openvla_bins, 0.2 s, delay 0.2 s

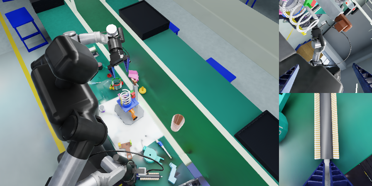R -8 508 1108, 49 46 74, -1 85 -53, 10. L -114 -115 1106, 25 95 -22, 77 -33 -54, 102. Camera 1228, 0 -53 -84

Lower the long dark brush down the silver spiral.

133 106 119 141 125 139 0 128 128 128 128 128 128 254
